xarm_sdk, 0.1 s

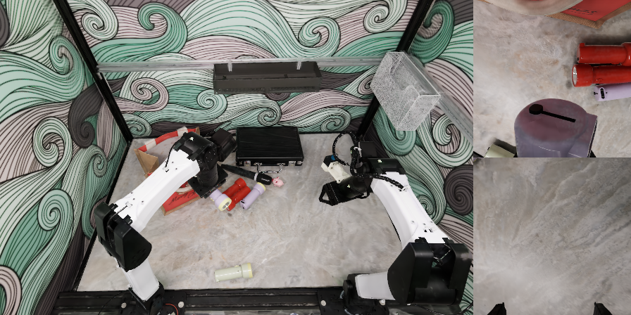R 279 -264 169, 28 29 -92, 37 -91 -18, 58. L 280 123 223, 22 5 -97, 66 -74 11, 36. Camera -161 25 879, 66 2 -75, -1 -100 -3
right.set_servo_cartesian([278.8, -264.5, 168.6, -168.8, -21.1, 17.8])
right.set_gripper_position(530)
left.set_servo_cartesian([279.9, 122.7, 222.6, 173.3, -11.1, 43.1])
left.set_gripper_position(327)

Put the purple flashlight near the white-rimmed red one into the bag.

right.set_servo_cartesian([278.8, -264.4, 168.5, -168.8, -21.1, 17.9])
right.set_gripper_position(537)
left.set_servo_cartesian([315.6, 161.9, 270.9, 172.9, -19.8, 36.6])
left.set_gripper_position(169)
